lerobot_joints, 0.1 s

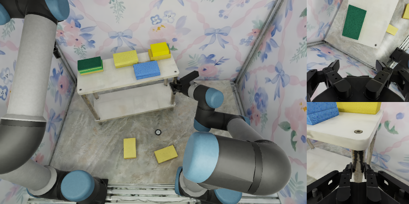R joints -191 -94 139 -185 -50 -28, 504 -109 273, 70 51 -49, 59 -81 1, 24. L joints -184 -90 63 -63 -90 54, 462 405 527, 0 0 -100, -85 -52 0, 85. Camera -147 -28 1034, 57 3 -82, 3 -100 -2
{"right_j1.pos": -191.2, "right_j2.pos": -94.3, "right_j3.pos": 139.3, "right_j4.pos": -184.9, "right_j5.pos": -50.0, "right_j6.pos": -28.5, "right_grip.pos": 29, "left_j1.pos": -184.2, "left_j2.pos": -89.7, "left_j3.pos": 62.5, "left_j4.pos": -62.9, "left_j5.pos": -90.0, "left_j6.pos": 54.3, "left_grip.pos": 100}

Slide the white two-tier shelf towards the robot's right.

{"right_j1.pos": -193.7, "right_j2.pos": -95.1, "right_j3.pos": 139.9, "right_j4.pos": -183.0, "right_j5.pos": -48.1, "right_j6.pos": -30.7, "right_grip.pos": 12, "left_j1.pos": -184.2, "left_j2.pos": -89.7, "left_j3.pos": 62.5, "left_j4.pos": -62.9, "left_j5.pos": -90.0, "left_j6.pos": 54.3, "left_grip.pos": 100}
